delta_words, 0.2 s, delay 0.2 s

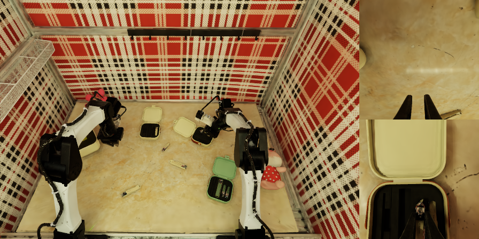R 140 854 635, -50 83 24, 45 1 89, 11. L -295 793 516, -1 100 -1, 100 1 -3, 15. Camera 883, 1 76 64, 100 -1 0

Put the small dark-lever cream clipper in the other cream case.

R down 1 tipaway 0 open 12 L right 0 tipaway 0 close 1
